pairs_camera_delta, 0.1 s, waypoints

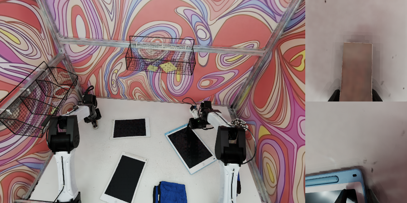R 250 163 1019, -34 37 86, 93 1 37, 27. L -400 113 1050, -23 30 93, 90 -30 32, 35. Camera 856, 2 -70 -71

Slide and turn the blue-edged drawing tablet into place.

R: position x=-41 y=+42 z=-30 rotation rx=-5.5 ry=-10.6 rz=-8.8 grip=-1 | L: position x=+1 y=-3 z=+7 rotation rx=+2.3 ry=-1.1 rz=+0.1 grip=-15
